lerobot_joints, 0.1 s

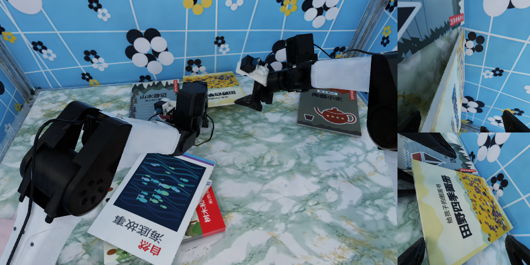R joints 3 138 104 -10 -46 -61, 584 -154 81, 47 74 -48, 87 -30 39, 93. L joints -35 145 97 30 -22 -101, 577 -24 59, 93 -19 -30, 31 0 95, 93. Camera 21 3 542, 65 -2 -76, -7 -100 -3
{"right_j1.pos": 3.2, "right_j2.pos": 138.0, "right_j3.pos": 103.6, "right_j4.pos": -9.5, "right_j5.pos": -45.9, "right_j6.pos": -60.8, "right_grip.pos": 100, "left_j1.pos": -34.7, "left_j2.pos": 144.6, "left_j3.pos": 96.9, "left_j4.pos": 29.7, "left_j5.pos": -22.5, "left_j6.pos": -101.1, "left_grip.pos": 100}

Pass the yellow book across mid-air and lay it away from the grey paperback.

{"right_j1.pos": 2.3, "right_j2.pos": 137.6, "right_j3.pos": 104.7, "right_j4.pos": -7.0, "right_j5.pos": -44.0, "right_j6.pos": -61.4, "right_grip.pos": 100, "left_j1.pos": -33.9, "left_j2.pos": 144.8, "left_j3.pos": 97.2, "left_j4.pos": 29.3, "left_j5.pos": -21.5, "left_j6.pos": -100.0, "left_grip.pos": 100}
